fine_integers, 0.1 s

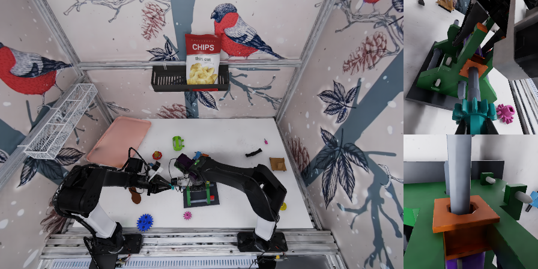R 242 -33 84, 26 4 -96, 96 9 26, 44. L 227 104 84, -7 -97 -24, -88 -6 47, 18. Camera -127 -58 881, 64 0 -77, -1 -100 -1
24156,-3285,8393,19910,21861,3074,4379,22671,10356,8363,15814,-10052,6962,1762

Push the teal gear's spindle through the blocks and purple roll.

23852,-3530,8199,19904,21900,2768,4687,22761,10385,8273,15817,-9956,6954,0
